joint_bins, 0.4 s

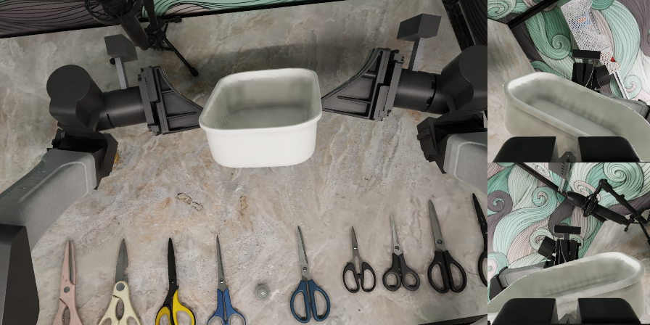R joints -3 108 59 54 -75 63, 396 -150 205, 30 95 3, 52 -14 -85, 0. L joints -14 123 77 49 73 -65, 408 22 177, 6 -100 1, -46 -2 89, 0. Camera 139 6 735, 33 -5 -94, -14 -99 0

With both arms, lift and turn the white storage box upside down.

129 127 119 134 140 169 0 127 123 114 133 115 88 0
